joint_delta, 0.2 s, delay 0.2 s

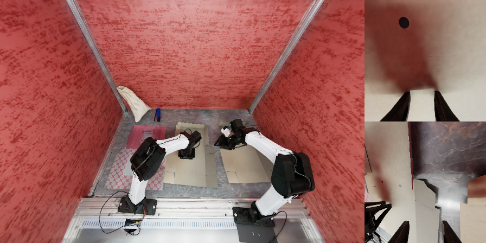R joints 12 103 73 -44 -27 20, 357 -149 82, 14 49 -86, -2 -87 -49, 40. L joints -41 116 81 -53 0 -40, 286 57 16, 1 -2 -100, -1 -100 2, 30. Camera -43 67 800, 63 4 -77, 8 -100 1

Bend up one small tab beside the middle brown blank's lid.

R512557469604508518501 L491525485520493491499
